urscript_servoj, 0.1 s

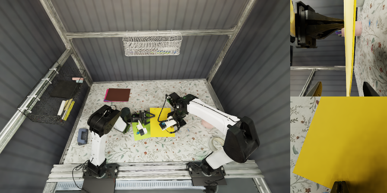R joints 30 92 70 -68 -12 -86, 225 -130 122, -10 19 -98, 89 45 -1, 6. L joints -27 123 40 85 63 90, 288 -12 116, -2 -100 1, 2 -1 -100, 57. Camera -79 23 821, 62 2 -79, -1 -100 -3
servoj([0.5158, 1.6081, 1.2300, -1.1815, -0.2082, -1.4995]) # right
rq_move(238) # right
servoj([-0.4686, 2.1451, 0.6927, 1.4802, 1.1073, 1.5664]) # left
rq_move(101) # left

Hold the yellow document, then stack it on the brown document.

servoj([0.5158, 1.6081, 1.2300, -1.1796, -0.2082, -1.4995]) # right
rq_move(251) # right
servoj([-0.4708, 2.1610, 0.6870, 1.4628, 1.0962, 1.5670]) # left
rq_move(100) # left
